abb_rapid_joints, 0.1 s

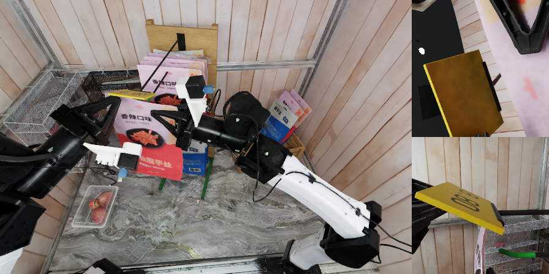R joints 52 85 101 -4 -19 4, 236 73 570, 32 92 20, 94 -33 -2, 3. L joints -31 60 100 -28 7 112, 222 146 617, 77 -60 22, 41 20 -89, 2. Camera -94 -9 858, 66 -4 -75, -8 -100 -1
T_ROB_R: MoveAbsJ [52.2,84.7,101.1,-3.7,-18.9,4.3], vmax, fine, tool0;
T_ROB_R: g_MoveTo 3.2;
T_ROB_L: MoveAbsJ [-30.9,59.9,100.2,-27.6,6.9,112.2], vmax, fine, tool0;
T_ROB_L: g_MoveTo 2.1;

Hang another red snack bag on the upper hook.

T_ROB_R: MoveAbsJ [50.8,84.7,101.1,-3.7,-19.3,4.4], vmax, fine, tool0;
T_ROB_R: g_MoveTo 0.2;
T_ROB_L: g_MoveTo 2.0;
